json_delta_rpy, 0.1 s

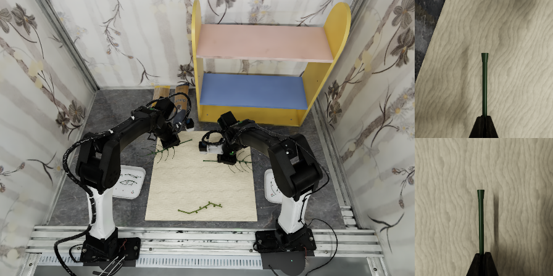R 313 -100 41, 1 35 -94, 100 -10 -2, 4. L 399 81 51, 8 -31 -95, -94 -34 3, 4. Camera -123 -50 894, 54 0 -84, -4 -100 -3

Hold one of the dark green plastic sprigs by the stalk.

{"right": {"position": {"x": -6.5, "y": 1.5, "z": -7.1}, "rotation": {"roll": 0.2, "pitch": 0.1, "yaw": 4.4}, "grip": 0.00}, "left": {"position": {"x": -2.3, "y": -1.5, "z": -0.6}, "rotation": {"roll": -0.5, "pitch": 0.3, "yaw": -8.5}, "grip": 0.00}}
